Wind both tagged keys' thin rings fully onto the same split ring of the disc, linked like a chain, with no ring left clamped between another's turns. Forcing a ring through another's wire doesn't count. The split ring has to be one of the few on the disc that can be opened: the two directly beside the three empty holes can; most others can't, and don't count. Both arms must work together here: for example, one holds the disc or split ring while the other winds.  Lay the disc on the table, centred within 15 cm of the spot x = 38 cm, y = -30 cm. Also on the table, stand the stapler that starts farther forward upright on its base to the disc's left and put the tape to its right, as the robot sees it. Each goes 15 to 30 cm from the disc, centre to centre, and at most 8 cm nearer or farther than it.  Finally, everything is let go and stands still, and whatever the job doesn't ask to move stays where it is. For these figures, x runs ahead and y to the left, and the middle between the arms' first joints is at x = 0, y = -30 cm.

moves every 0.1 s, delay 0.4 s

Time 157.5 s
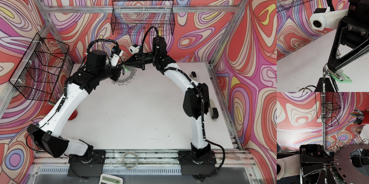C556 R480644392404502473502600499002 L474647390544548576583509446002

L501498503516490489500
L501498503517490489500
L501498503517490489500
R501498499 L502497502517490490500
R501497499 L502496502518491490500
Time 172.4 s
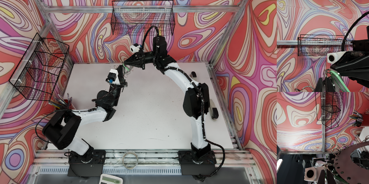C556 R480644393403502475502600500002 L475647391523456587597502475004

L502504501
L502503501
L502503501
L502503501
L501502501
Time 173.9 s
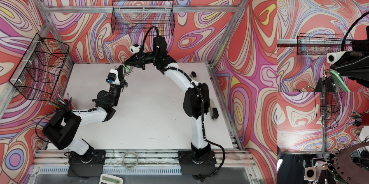C556 R480645393403502475503600499002 L475648391524456587597502474004

R500498501 L501509502491499502500
R500498502 L501509503492499502500
R500497502 L501510503492499502500
R500497502 L501510503493499502500
R500497502 L501510503494498502500
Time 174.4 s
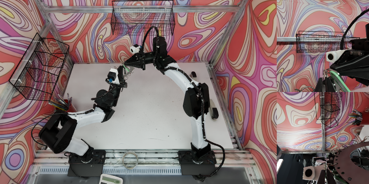C556 R480645393403502474503600498002 L475648390525461589596502474004

R500497502 L501510504495498502500
R500497502 L501510504495499502500
R500497501 L500509503496499502500
R500497501 L500509503497499502500
R500497500 L500509502497499502500
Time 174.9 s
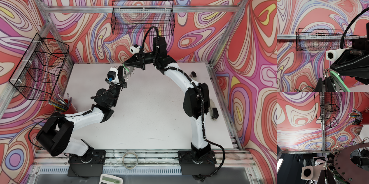C556 R480645393403502474503600498002 L475648390525464590596501474004

R500498500 L500508502497499502500
R500498500 L500508502497499502500
R500498500 L500508502497499502500
R500498500 L501508502
R500498500 L501508502
R500498500 L500508502
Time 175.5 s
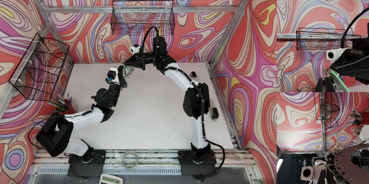C556 R480645393403503475503600498002 L475648390525465591597501474004

R500498500 L500508502
R500498500 L500508502
R500498500 L501508502498500502490
R500498500 L501508502
R500498500 L501508502
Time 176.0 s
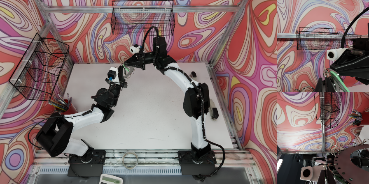C556 R480645393403503475503600498002 L475648390524466591597501474003

R500498500 L501508502
R500498500 L500508502
R501498501500502498499 L501507502500500501498
R501498501500504495499 L501506502501500501498
R501499501499507493499 L501505501503500501498
R501500501498508491499 L501504501503500501498
R501502502496510489499 L501505501504500501498
R501501501496510489499 L502503499505501501498
R502502501496510488499 L502502498506501501498
R503503501496510488499 L504501497506502502498
R503503500497509488499 L504501496507502502498
